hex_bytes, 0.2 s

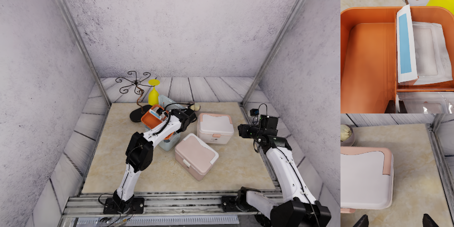R 420 655 457, 4 65 76, 100 0 -5, 61. L -35 707 527, -53 63 57, 62 -17 77, 2. Camera 900, 1 76 65, 100 -1 0

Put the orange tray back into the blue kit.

8008008008008008005187E683E7FB7F97FB7DDFFF
